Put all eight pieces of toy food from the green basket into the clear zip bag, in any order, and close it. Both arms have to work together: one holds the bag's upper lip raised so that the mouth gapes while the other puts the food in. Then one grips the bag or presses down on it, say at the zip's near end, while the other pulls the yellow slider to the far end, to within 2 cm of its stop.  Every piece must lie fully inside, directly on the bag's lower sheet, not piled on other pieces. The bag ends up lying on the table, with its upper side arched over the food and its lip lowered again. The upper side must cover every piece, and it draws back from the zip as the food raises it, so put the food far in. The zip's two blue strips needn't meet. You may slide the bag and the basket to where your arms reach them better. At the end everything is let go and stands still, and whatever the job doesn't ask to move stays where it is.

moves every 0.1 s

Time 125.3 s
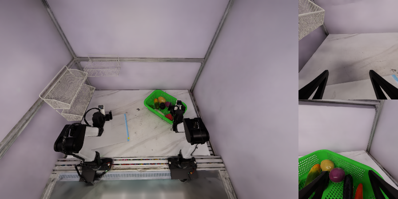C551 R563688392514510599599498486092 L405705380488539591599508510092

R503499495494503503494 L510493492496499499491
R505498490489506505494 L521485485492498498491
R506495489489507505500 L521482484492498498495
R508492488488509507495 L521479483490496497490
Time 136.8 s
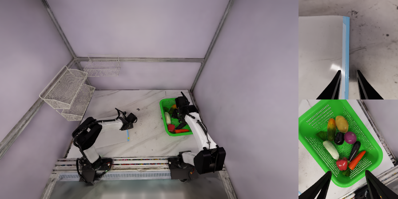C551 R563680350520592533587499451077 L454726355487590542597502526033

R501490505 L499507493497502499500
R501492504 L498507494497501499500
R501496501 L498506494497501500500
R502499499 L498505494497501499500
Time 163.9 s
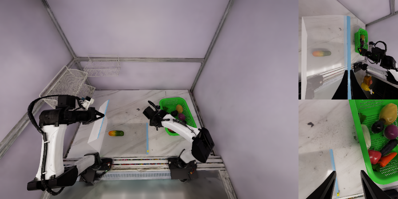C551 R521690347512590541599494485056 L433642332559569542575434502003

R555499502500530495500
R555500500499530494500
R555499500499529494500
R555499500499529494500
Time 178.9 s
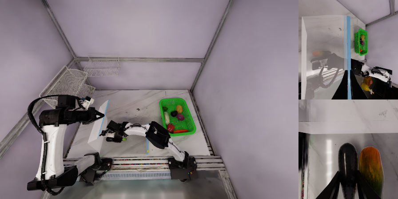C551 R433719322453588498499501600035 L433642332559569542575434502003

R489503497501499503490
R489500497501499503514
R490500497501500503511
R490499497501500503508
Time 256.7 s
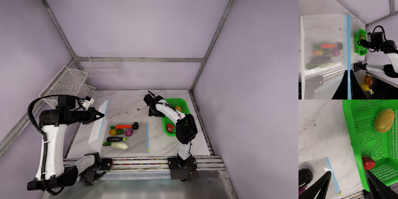C551 R523693363521595522597483482079 L433642332559569542575434502003

R531489515508498499500
R530488516508497499500
R532489517508496498500
R539490518508496498500
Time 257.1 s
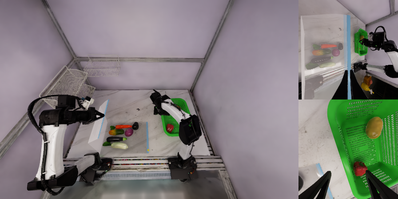C551 R534692367523594524596481482079 L433642332559569542575434502003

R531490515508498498500
R530489516509497498500
R531489518509496498500
R538489519509496498500
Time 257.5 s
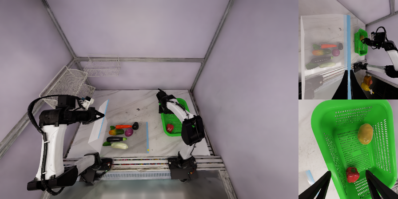C551 R544692371526593527596478482079 L433642332559569542575434502003

R531488516509498498500
R529488517509497498500
R530489518509496497500
R537490521510496497500
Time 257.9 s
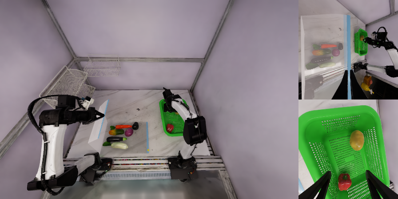C551 R555692376529591529595476481079 L433642332559569542575434502003

R531489516509497498500
R525496518509497499500
R522503522509496499500
R524509524509496499500
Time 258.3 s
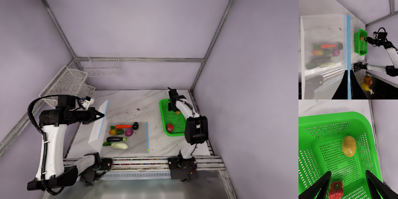C551 R565694380531590532595474481079 L433642332559569542575434502003

R519508520508497500500
R511513520506497501500
R504516518505496501500
R503518517504497502500
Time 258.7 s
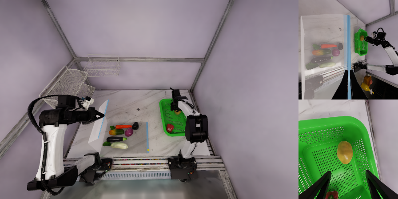C551 R569698383532588534594473481079 L433642332559569542575434502003

R503517515504497502500
R503513514505498502500
R502510513505498502500
R502508511505498502500
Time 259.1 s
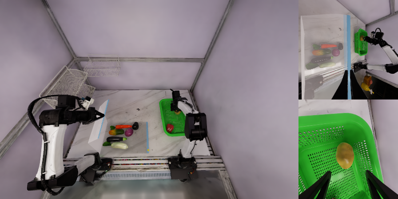C551 R571702386532588535594473481079 L433642332559569542575434502003

R502508511504498502500
R502509510504498502500
R501509510504498502500
R500507508504499503500
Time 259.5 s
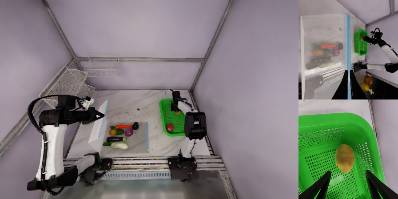C551 R572705387532588535594473481079 L433642332559569542575434502003

R500504507504499503500
R500501506504499502500
R499501505503499502500
R499501504503499502500
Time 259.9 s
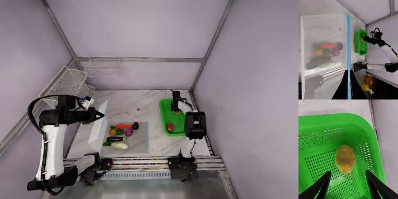C551 R572705388532588535595473481079 L433642332559569542575434502003

R499501504503499502500
R499501504503499502500
R500500503
R500498503
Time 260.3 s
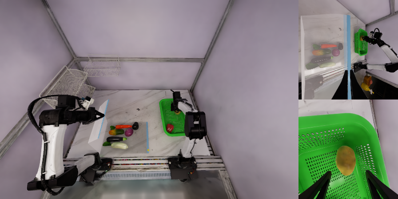C551 R572706388530588537595475481079 L433642332559569542575434502003

R499498502
R499497501
R500498500
R500498499
R500498499
R500498499
R500498499
R500498500
R499499497500493504500
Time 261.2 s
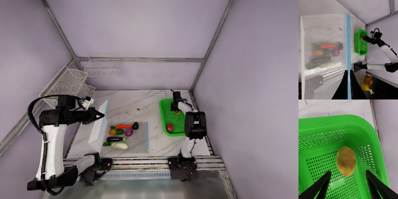C551 R571706389529588538595476482079 L433642332559569542575434502003

R498500494501486508500
R498506496502483510500
R497508502503482511500
R495512513504485508500
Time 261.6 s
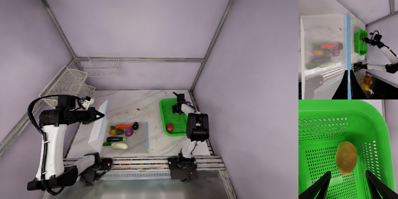C551 R573710386517590539599484494079 L433642332559569542575434502003

R494515517504489505500
R495518517503493503500
R496519512501496502500
R498520508
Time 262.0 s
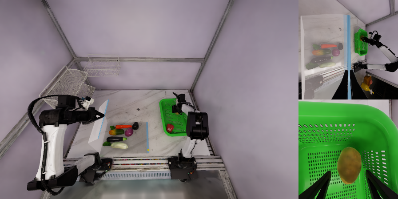C551 R572713389512589543599487500079 L433642332559569542575434502003

R500518508
R501517508
R501517507
R501516507
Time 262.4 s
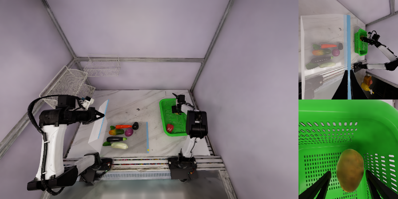C551 R572716391511589544599487501079 L433642332559569542575434502003

R501516507
R501516507
R501513506
R501509505499500501495
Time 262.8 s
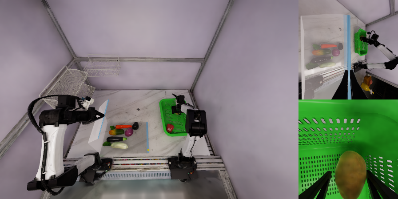C551 R572718392511589543599487501079 L433642332559569542575434502003

R500507504499500501495
R500507504500500501491
R500507504499500500491
R500507504499500501491
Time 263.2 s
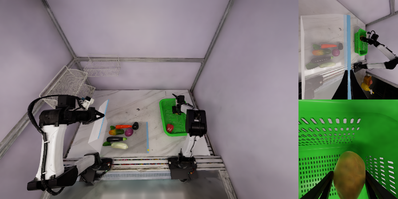C551 R572719392511589543599487501067 L433642332559569542575434502003

R500505503499500501491
R500501503500500500491
R500501502500500500491
R500501501500500500491
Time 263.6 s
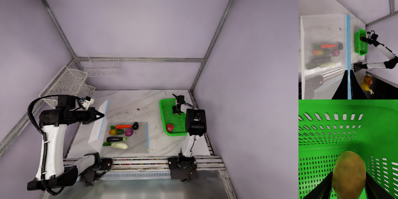C551 R572720393511590543599488501062 L433642332559569542575434502003

R500501501500500500495
R500500500500500500495
R500500500500500500495
R500500500500500500506
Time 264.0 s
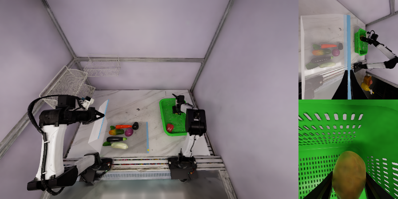C551 R572720393511590543599488501062 L433642332559569542575434502003

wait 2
R500487500
R500474500
R500453500
R500435497
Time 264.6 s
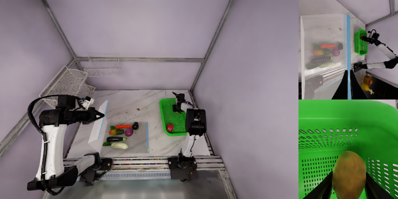C551 R572715395511590542599488501062 L433642332559569542575434502003

R499420494
R499411491
R488429479499496500500
R477452466497492500500
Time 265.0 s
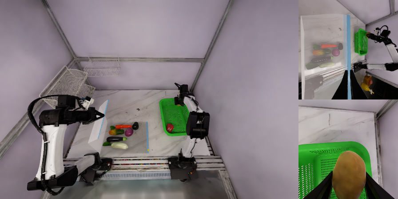C551 R572691397511588547599488501062 L433642332559569542575434502003

R470473457495489500500
R462485457495486500500
R460491458496485500500
R460494459497485500500
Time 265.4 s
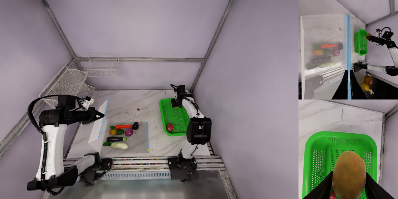C551 R561688387505589545598488514062 L433642332559569542575434502003

R471493468499489500500
R472492469500489500500
R470492468501488500500
R465493464501486500500
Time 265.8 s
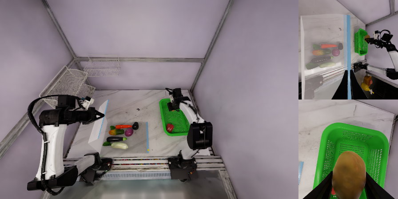C551 R551688380499590543596488526062 L433642332559569542575434502003

R471491471501488500500
R472491472501489500500
R471493471501488500500
R467496464500487500500
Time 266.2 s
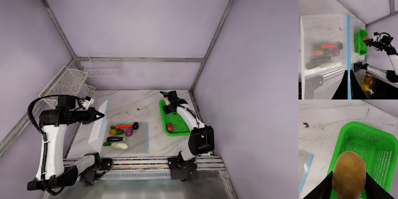C551 R541687373493590544592488538062 L433642332559569542575434502003

R473495470500489500500
R475494471501490500500
R473495469500489500500
R469497464500487499500
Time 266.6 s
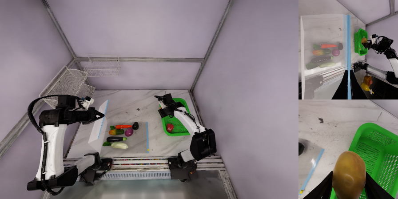C551 R531687366487590543586489550062 L433642332559569542575434502003

R476496470500490499500
R478498470500491499500
R478500469500491499500
R473502465500489499500
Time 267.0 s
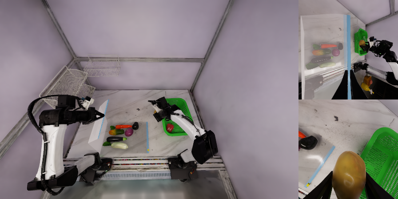C551 R520687358482590540578489562062 L433642332559569542575434502003

R479500471501491500500
R481500474501492500500
R479501475502492500500
R473503472502490500500
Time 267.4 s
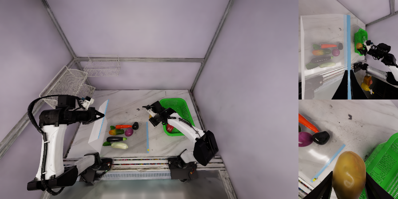C551 R511689350477591536569489571062 L433642332559569542575434502003

R478502477502492501500
R480503479503493501500
R478504479503493501500
R472507474503491501500
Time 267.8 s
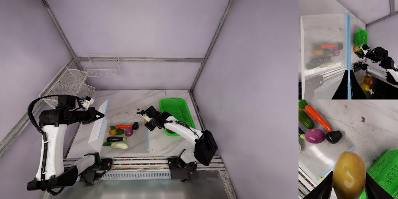C551 R502691343473590533560489579062 L433642332559569542575434502003

R478505479502493501500
R479508481502493500500
R477511481501492499500
R471514476501490499500
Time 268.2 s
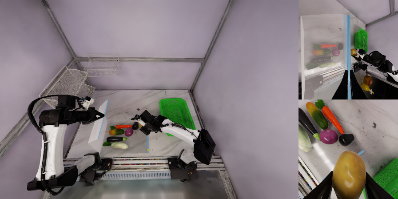C551 R493693336468590530550489586062 L433642332559569542575434502003

R478511480501492500500
R478509481502493501500
R476508481502492501500
R470512476501490500500
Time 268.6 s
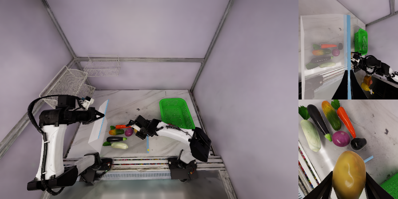C551 R484697329465590526540489591062 L433642332559569542575434502003

R476510480501492500500
R475508483502492501500
R472506484502492503500
R466509481502490503500
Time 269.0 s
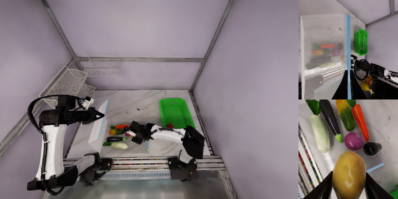C551 R476703322465591522530489595062 L433642332559569542575434502003

R472505484502492503500
R479511492502495503500
R484513498503498504500
R486518499502498504500
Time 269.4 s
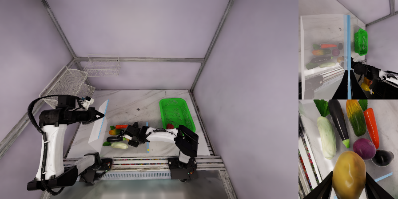C551 R470708319462590520525489596062 L433642332559569542575434502003

R490521497502498502500
R495518496
R496514496
R498511497
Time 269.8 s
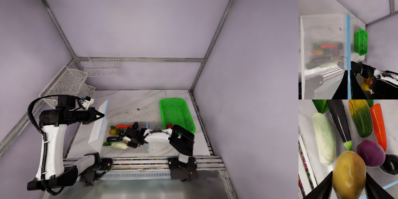C551 R467714319462590520525489596062 L433642332559569542575434502003

R500510497
R501511497
R502510497
R502510497
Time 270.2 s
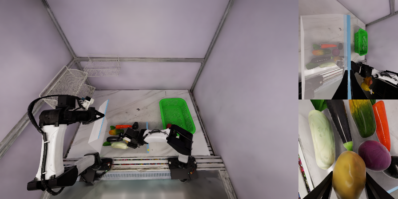C551 R467717319461590521525489596062 L433642332559569542575434502003

R502510496
R502508496501499500514
R503505496501499500511
R503503496501500500506
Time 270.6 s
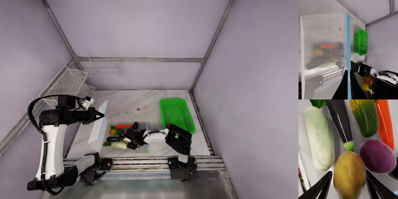C551 R466719319460589521525488596074 L433642332559569542575434502003

R503502496
R504502496
R505502496
R504501497
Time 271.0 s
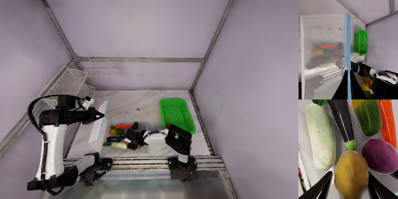C551 R467720318461590520524488596073 L433642332559569542575434502003

R502499499
R501497500
R501497501
R500497501
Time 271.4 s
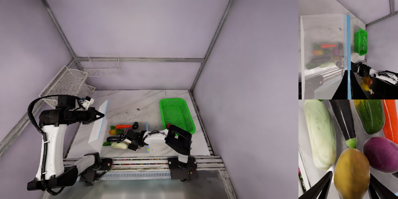C551 R468721318461590520524488596073 L433642332559569542575434502003

R499496501
R499496501
R499496501
R499496501
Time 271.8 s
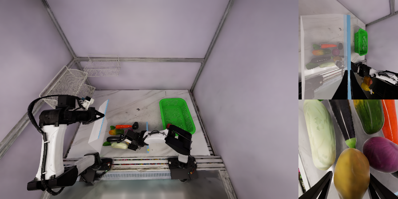C551 R468720318461590521524488596073 L433642332559569542575434502003

R499496501
R499497500
hold
hold
